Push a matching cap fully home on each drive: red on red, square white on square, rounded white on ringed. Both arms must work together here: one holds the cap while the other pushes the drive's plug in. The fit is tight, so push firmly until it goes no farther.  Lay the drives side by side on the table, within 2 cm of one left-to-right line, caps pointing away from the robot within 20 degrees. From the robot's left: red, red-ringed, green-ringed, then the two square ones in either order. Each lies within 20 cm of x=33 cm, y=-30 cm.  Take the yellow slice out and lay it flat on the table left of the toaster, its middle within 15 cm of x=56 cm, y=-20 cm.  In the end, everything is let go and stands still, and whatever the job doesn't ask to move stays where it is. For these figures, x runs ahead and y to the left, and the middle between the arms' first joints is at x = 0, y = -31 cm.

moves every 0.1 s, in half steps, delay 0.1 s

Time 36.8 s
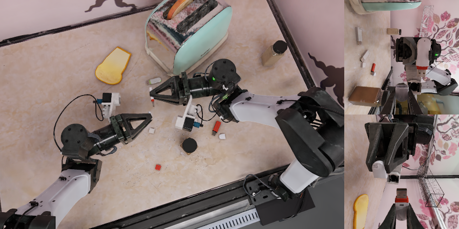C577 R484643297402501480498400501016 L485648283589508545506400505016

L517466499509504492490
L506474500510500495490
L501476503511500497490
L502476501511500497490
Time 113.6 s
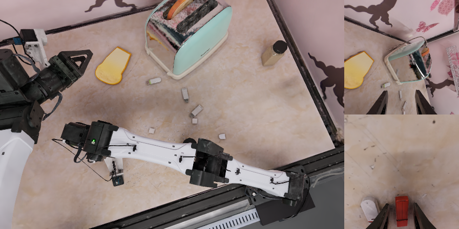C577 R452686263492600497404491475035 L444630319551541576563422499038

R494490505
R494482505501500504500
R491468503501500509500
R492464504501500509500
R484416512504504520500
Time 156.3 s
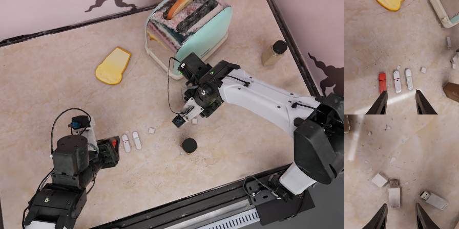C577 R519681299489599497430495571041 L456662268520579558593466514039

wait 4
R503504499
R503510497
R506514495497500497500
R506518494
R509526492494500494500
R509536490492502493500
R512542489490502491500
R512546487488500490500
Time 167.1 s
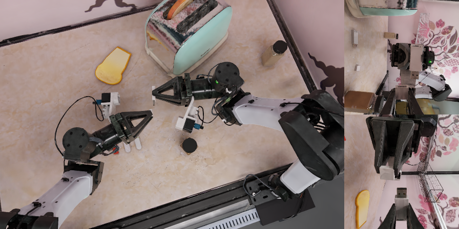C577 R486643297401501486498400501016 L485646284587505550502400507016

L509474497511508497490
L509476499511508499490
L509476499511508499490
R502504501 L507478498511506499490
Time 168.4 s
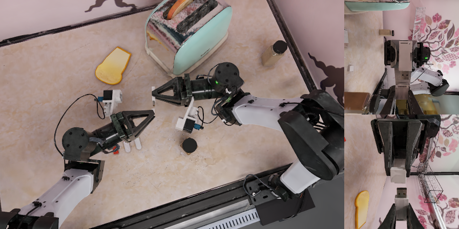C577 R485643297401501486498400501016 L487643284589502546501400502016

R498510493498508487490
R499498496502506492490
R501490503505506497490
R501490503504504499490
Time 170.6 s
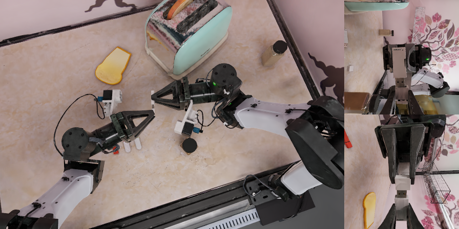C577 R485645294401507486492400506016 L487643284589502546502400501016

R500498487496492501490
R500498487496492501490
R500498487497492501490
R500498487498494499490
R499498489498494499490
R499498491
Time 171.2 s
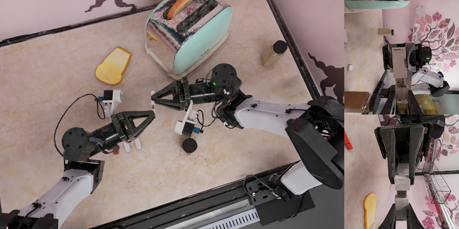C577 R485645294401507485492401507016 L487643283589502546502400501016

R499500491
L497498503
L497498503
L499498504
hold
R496502478501490504490 L491496516499494496490
R495502456502480507490 L481494528496488492490
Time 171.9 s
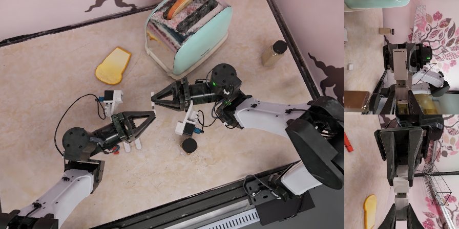C577 R485645293402506484492401508016 L487643283589502545502400502016

R493506414500464506490 L462490553500474492490
R494516372499446504490 L442490578500460494490
R496524346496436501490 L428490597502450494490
R498528319492424498490 L412488615503440497490
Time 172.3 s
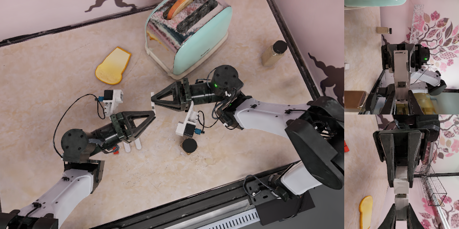C577 R485643292401503483496400505016 L487641283590500544499400502016

R503532302493416496490 L401488628503434497490
R509534283494404494490 L391484640503428497490
R514532268489398494490 L384480644506420495490
R517530252485392495490 L374474647510410495490
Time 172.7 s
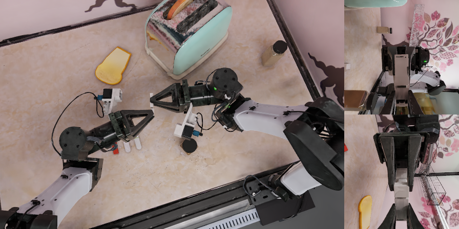C577 R484643292401503485496400505016 L486642284590500544499400503016

R525530241485384495490 L369470652512410495490
R531530233485374493490 L364468659512410495490
R528532232490374493490 L359470661510404495490
R526536229492376491490 L355472662508398496490
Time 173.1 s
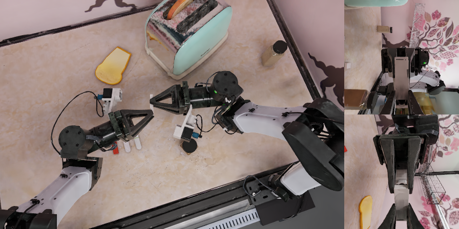C577 R484643291401502487497400506016 L486642284591501542499400503016

R529536228492372491490 L357472663508400496490
R533536229492370493490 L358472665508402496490
R526528257491384495490 L378472648509412497490
R520522284490396497490 L398472631512420495490
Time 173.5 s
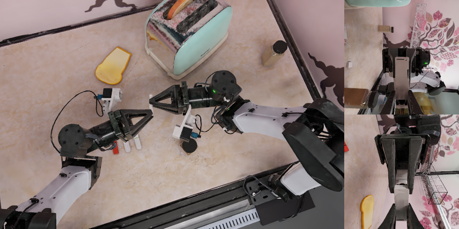C577 R484644291401504487495400506016 L486643284591502542499400505016

R512516340492422498490 L431480600509440497490
R505514397496446499490 L464486568508458496490
R506510433498462499490 L481492548505470497490
R506506468498476499490 L498498527505482497490
R505506477498480499490 L500498521505486497490
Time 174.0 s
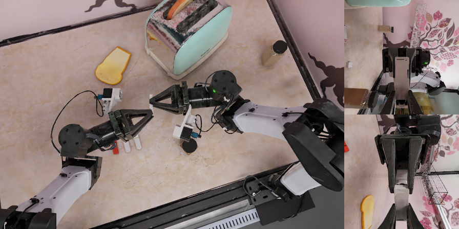C577 R484644291401504487495400506016 L486643284591502542499400505016

R503506484500484500490 L502500515503488497490
R501510484498486499490 L498504514501490498490
R500512481498488499490 L495506515501490498490
R500512481498488499490 L493506517501490498490
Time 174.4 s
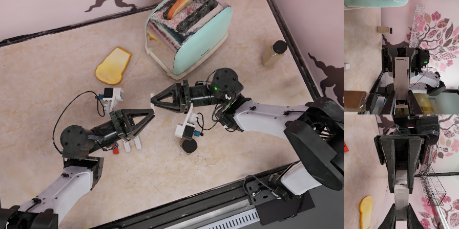C577 R485643292401503485496400505016 L487642284590500543499400504016

R499512483498488499490 L493508517501490498490
R499512483498488499490 L493508517501490498490
R500514481498488499490 L493508517500490500490
R497514482496488499490 L493508515500490500490
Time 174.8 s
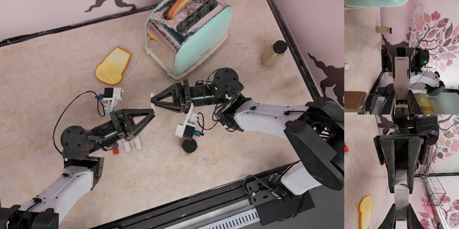C577 R485643292401503484496400505016 L487642284590500543498400503016

R497512482497490497490 L494506513498492499490
R497508482499490497490 L494504513500492500490
R498506480499490497490 L494500511500494500490
R498506480498490499490 L494500511500494500490
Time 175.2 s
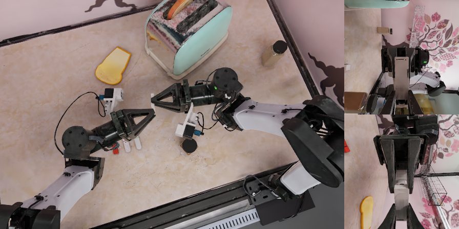C577 R485644292401503484496400506016 L487643285590500544498400504016

R498506480498490499490 L494500511500494500490
R498506480499490497490 L494500511500494500490
R498506480499490497490 L494502511500494500490
R498506480499490497490 L494500511500494500490
R498506480499490497490 L494502511500494500490
R498506479499490497490 L495500509500494500490
R498506479499490497490 L495500509500494500490
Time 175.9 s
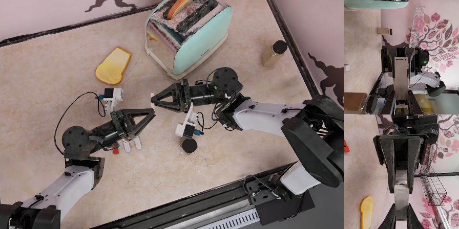C577 R485644292401503484496400506016 L487642285590500544498400503016

R498506479499490497490 L495502509500494500490
R499504489500496500490 L498500506500498500490
R500500500500500500490 L500500500
L500500500500500500519
L500500500500500500519
L500500500500500500514
R502500526500514500490 L506504489497510501500
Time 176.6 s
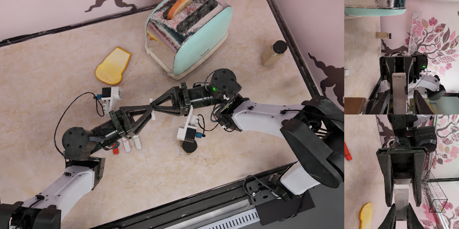C577 R484644288403503476496400506016 L486642287587499549498400501033

R504502535500518500490 L509506484496514501500
R502502534500518500490 L510506480496514501500
R503502530500516500490 L499506477496514501500
R500502525500514500490 L486506472496514501500
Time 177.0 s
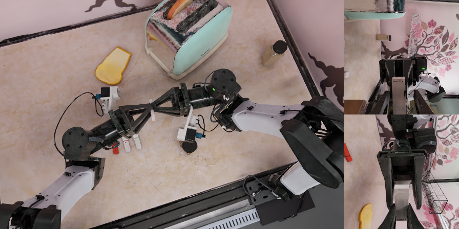C577 R484644288403503477496400506016 L486642287586499550498400501034

R507502519493510496490 L452506460496510501500
R513504512487506494490 L424506447496508501500
R502514507457510482490 L401502456497496501500
R487518500429512472490 L392488477504488501500
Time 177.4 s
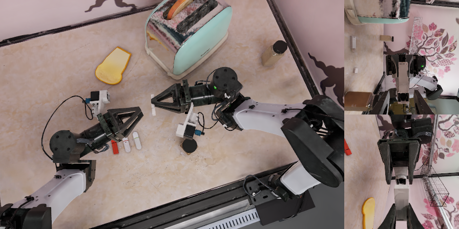C577 R485645292402504483494401510016 L476644285585500553497400505034

R475524492405520462490 L387484498506480500500
R466524487390524457490 L384488510504474501500
R461526486385532453490 L400494511500476500500
R462532488381538450490 L415496511500480500500
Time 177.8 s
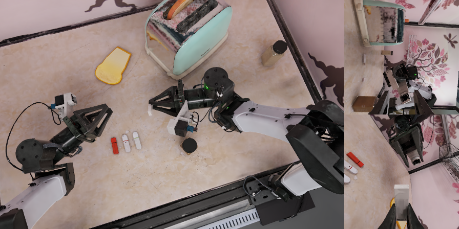C577 R482651292402517489480417553016 L454643288574499567497400502034

R466540487381546446490 L446496506500488500500
R471544485382550442490 L463498505498494499500
R476542478387558439490 L485502500
R481544473391562439490 L495504496
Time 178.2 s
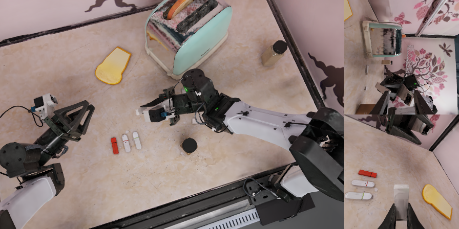C577 R476658289408538494480466592016 L444641289567498574497400500034

R489548467397570434490 L501506496
R497554463402576432490 L502508494496504499500
R506558460410584426490 L502508494496504499500
R516564455415588423490 L502508494496504499500
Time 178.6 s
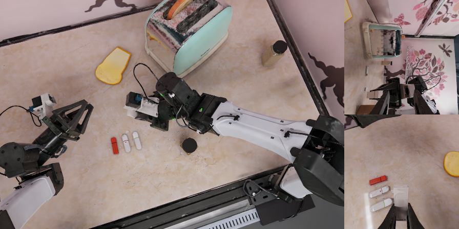C577 R472663285421562498509515598016 L444641290567498574497400500034

R525560453428596421490 L504506495496504499500
R531554453440600418490 L504506495
R540550452454604419490 L504504495
R546546454467604418490 L503504497
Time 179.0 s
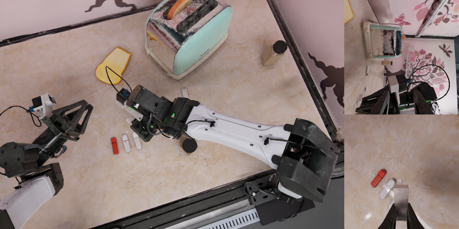C577 R470670278448586501558534574016 L443642290567498574497400501034

R557554459482590425490 L503502499
R561558467490576432490 L501502498
R559554479496550446490
R548544488497530461490
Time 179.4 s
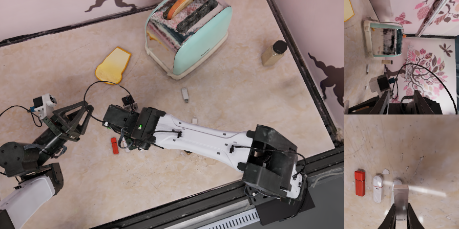C577 R474679272481598506590515540016 L444642289568499573497400501034

R533528494499514477490
R521516494498506485490
R512510495499500491490
R508510494499498491490
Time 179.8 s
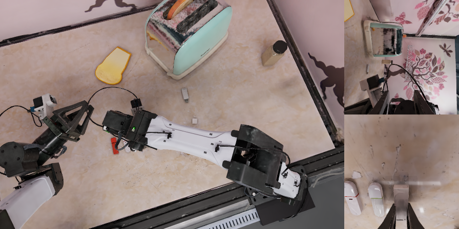C577 R478685272493600506595505531016 L444642289568499573497400501034

R508510494500498494490
R506508494500498494490
R506504495500498494490
R506504494500498494490
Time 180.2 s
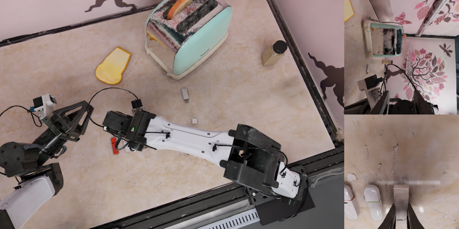C577 R479686272495600506595503530016 L444642289568499573497400501034

R506502494500496494490
R504500495499496496490
R504500495499496496490
R504500495
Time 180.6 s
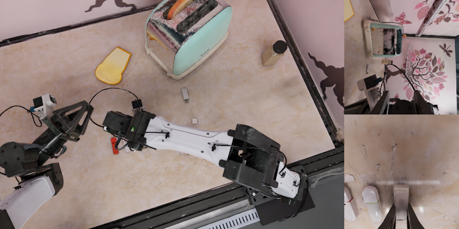C577 R479686272495600506595503530016 L444642289568499573497400501034

R504500495
R504500495
R501500496
hold
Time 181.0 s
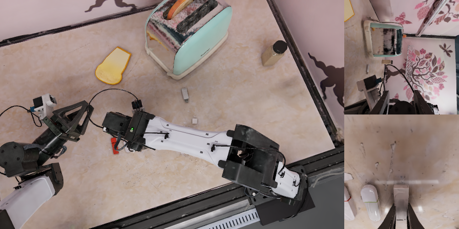C577 R479686271497600506595501530016 L444642289568499573497400501034

hold
hold
R500500500500500500520
R500500500500500500520
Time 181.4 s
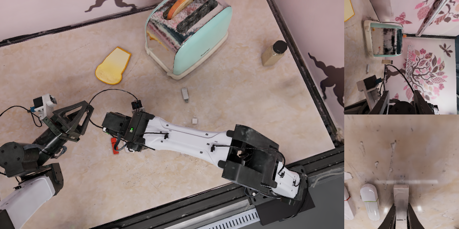C577 R479686271497600506595501531018 L444642289568499573497400502034

R500500500500500500516
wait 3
R496492501501500503500
R493484502501500504500
R491466503503500509500
R488450505504500514500
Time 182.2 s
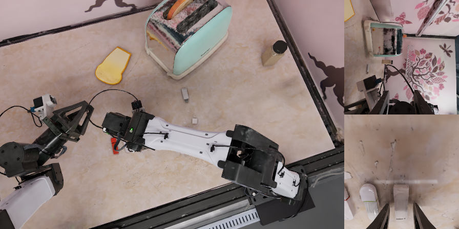C577 R479686271497600506595501531035 L444642289568499573497400502034

R483414507507500523500
R479378512511500533500
R494374538520502538507
R514394561527504536507
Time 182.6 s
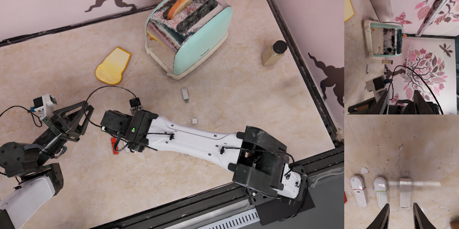C577 R477678272489599508594507532036 L444642289568499573497400502034

R549446597537508528500
R569484633547512525500
R584498654556516522500
R581490662564516524500
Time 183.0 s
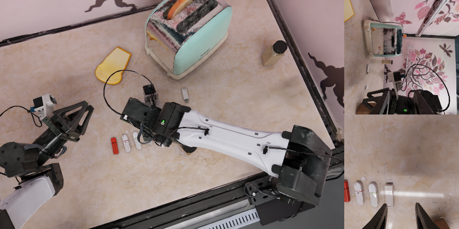C577 R488673283481596522595511530041 L444642289568499573497400501034

R572476657568516523500
R570468650569516522500
R554480622558514514500
R542496595544510507500
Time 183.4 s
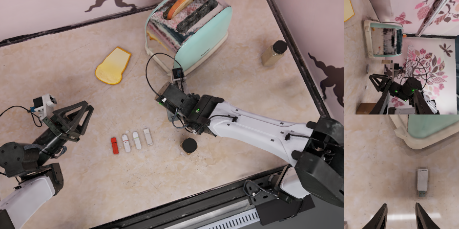C577 R505677303482587546597507524041 L444642289568499573497400501034

R517502560530506505500
R505508537518502503500
R500508521512502502500
R503506516508502502500
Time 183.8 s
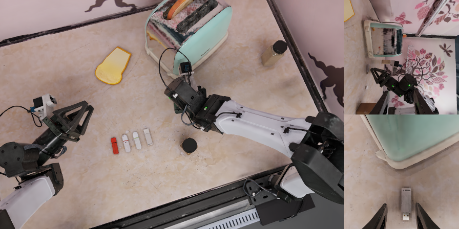C577 R508679311483581557597504523041 L444642289568499573497400501034

R505498512507504504500
R505496512507504504500
R505498510507504504500
R505498510505504504500
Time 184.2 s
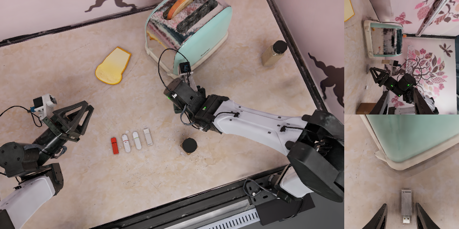C577 R508680311484580557597504523041 L444642289568499573497400501034

R505496510505504504500
R501494509
R500494506
R499496502
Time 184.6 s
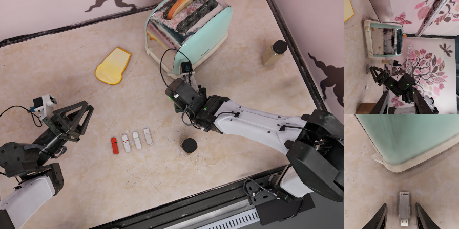C577 R509680312484579559598504522041 L444642289568499573497400501034

R500496500
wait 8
R502506501499500497500
R502516501495502496500
R504526499494502494500
R505534497492500491500
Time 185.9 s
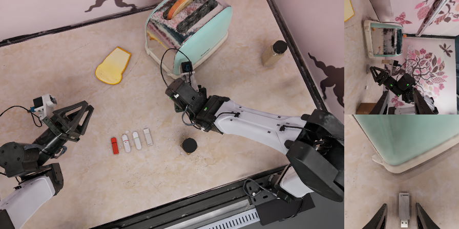C577 R509680313484579559598504521041 L444642289568499573497400501034

R506538495492500491500
R504540495492500491500
R503532497494500492500
R503528497494500494500
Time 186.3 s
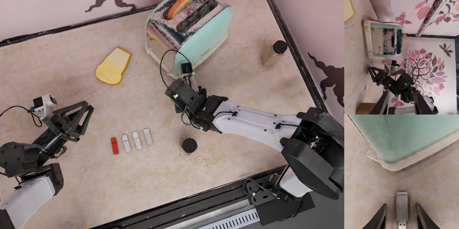C577 R510683312486580558598502521041 L444642289568499573497400501034

R501522498495500494500
R501520498495500494500
R501520498495500494500
R501520498495500494500
R501516498
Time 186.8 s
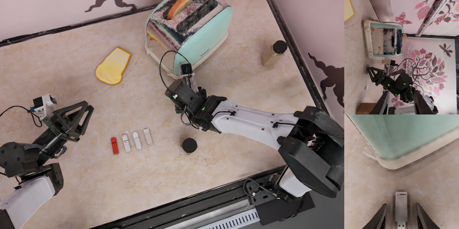C577 R510684312487581557598501521041 L444642289568499573497400501034

R496504501
R495496503
R495498503
hold
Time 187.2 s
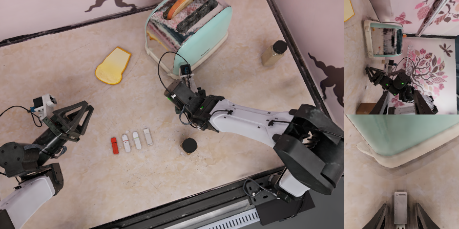C577 R510686312488582556598500521041 L444642289568499573497400501034

hold
hold
hold
hold
R498500499500500500465
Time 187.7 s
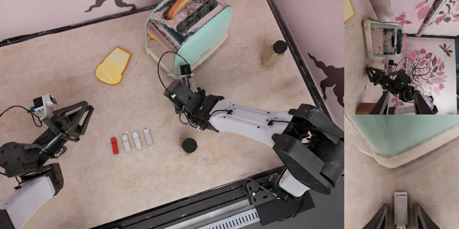C577 R510686312488582556598500521041 L444642289568499573497400501034

R498502499500500500465
R500502500500500500482
R500502500500500500491
R497488501503500505491
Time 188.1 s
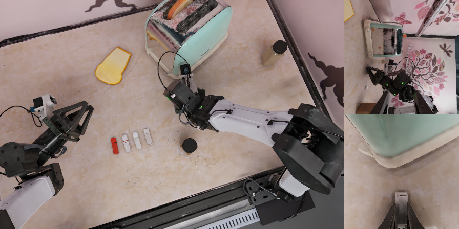C577 R510686312488582556598500521016 L444642289568499573497400501034

R494472505506500508491
R498448506506510514490
R500424508508518521490
R518428502499544523490
R539444497492566520490
R560470489487584515490
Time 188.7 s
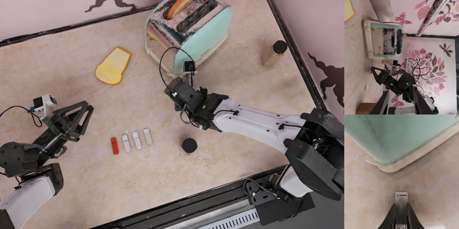C577 R510679313488581558599507509016 L444642289568499573497400501034

R581488477482594509490
R592494472486600504490
R597498472489604501490
R601502471495604496490
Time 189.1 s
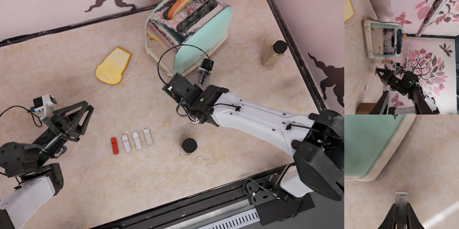C577 R517676311506584554593514467016 L444642289568499573497400501034

R604502470500602492490
R596518469501584484490
R583532469499568477490
R565538472495544475490
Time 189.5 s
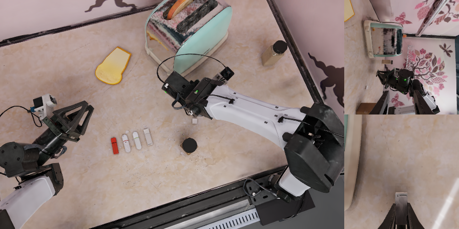C577 R528677309529585545569513429016 L444642289568499573497400501034

R551534478493526477490
R538520485495512482490
R530512491497506484490
R528508492496504486490
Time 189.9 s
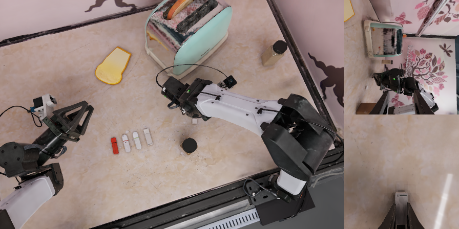C577 R532684306541583537560507420016 L444642289568499573497400501034

R526508489494502486490
R526506491494502486490
R526504491493502487490
R523502493495500488490
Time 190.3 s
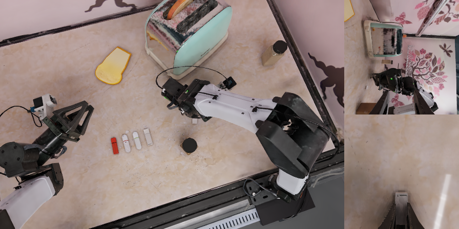C577 R533686306543583536559505419016 L444642289568499573497400501034

R524502491495500490490
R524500491495500490490
R524500491495500490490
R524500491495500490490
R524500491495500490490
R522502490495500490490
R519502491497500491490
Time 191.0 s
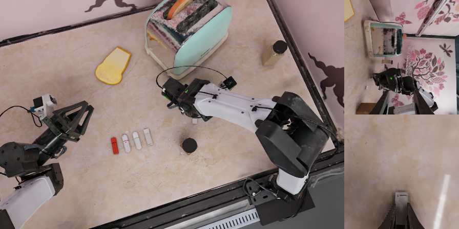C577 R534686306544582536559504419016 L444642289568499573497400501034

R515502492496500492490
R510502495
R505502497
hold
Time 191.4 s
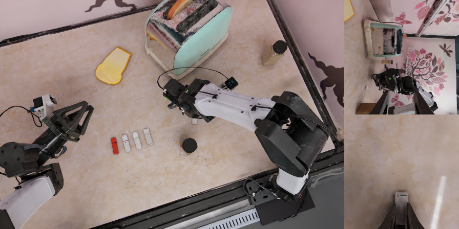C577 R536686305547581534559500419016 L444642289568499573497400501034

hold
hold
R500500500500500500520 L508504509502500507506
R500500500500500500520 L515508517504500514506
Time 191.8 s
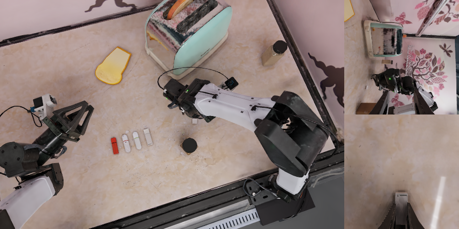C577 R536686305547581534559500419018 L444642289568499573497400501035

R497494501503500503516 L541522536508500534500
R495486503505500506500 L562530555515502551500
R489472507508500509500 L582540566520506571500
R484456512510500514500 L585548569521510586500
